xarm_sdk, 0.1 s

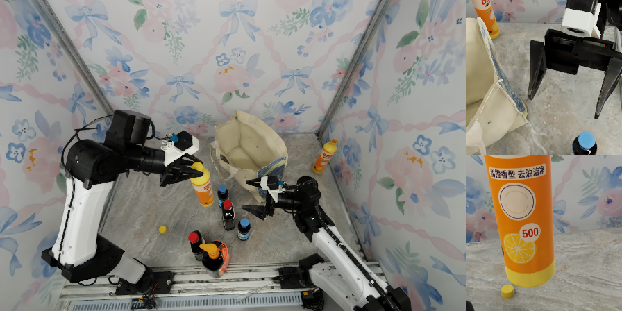R 213 -86 305, 22 97 -5, 98 -22 1, 87. L 213 57 467, 12 -85 -52, -99 -10 -7, 31. Camera -90 -32 918, 61 -1 -80, -3 -100 -1
right.set_servo_cartesian([212.6, -85.9, 304.9, 166.6, -87.0, 90.7])
right.set_gripper_position(802)
left.set_servo_cartesian([212.7, 57.3, 467.3, -172.8, -58.7, -90.4])
left.set_gripper_position(283)

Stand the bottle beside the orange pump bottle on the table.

right.set_servo_cartesian([210.8, -68.5, 318.6, 188.4, -87.4, 71.8])
right.set_gripper_position(812)
left.set_servo_cartesian([205.0, 49.8, 457.0, -181.2, -59.1, -86.8])
left.set_gripper_position(0)
